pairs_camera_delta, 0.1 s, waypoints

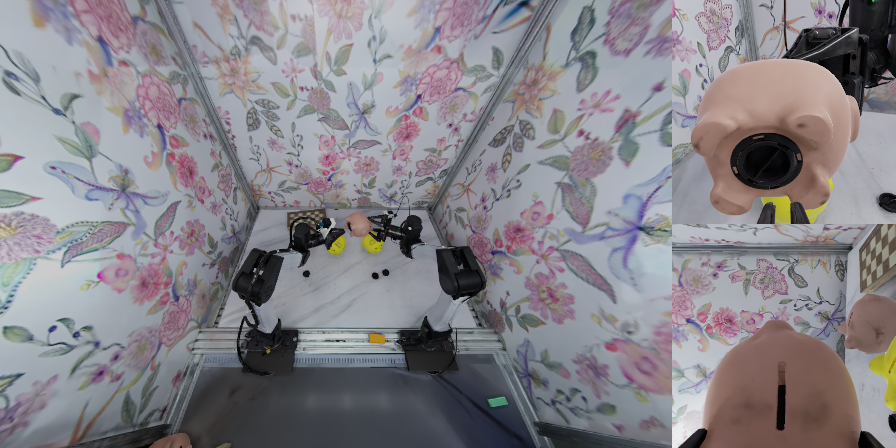R 151 3 856, -93 -28 25, 0 66 75, 77. L 26 34 837, 93 -28 25, 37 76 -54, 9. Camera 885, 0 -65 -76

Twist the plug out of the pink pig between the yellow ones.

R: position x=+0 y=+0 z=+0 rotation rx=-0.2 ry=+0.3 rz=+0.1 grip=-40 | L: position x=+9 y=-10 z=-2 rotation rx=+18.5 ry=-4.6 rz=+4.6 grip=-1
